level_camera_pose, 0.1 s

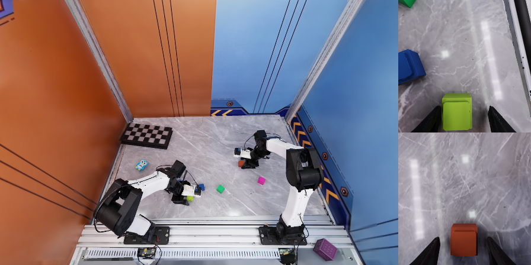R 249 873 486, -47 88 4, 11 1 99, 58. L -65 880 288, 45 88 -12, -18 -4 -98, 59. Camera 900, -1 77 64, 100 1 0
R562718372453588504511501599058 L484720322545588488482496402059

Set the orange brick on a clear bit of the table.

R562720372454589504512501599058 L484720323545589490482498402058
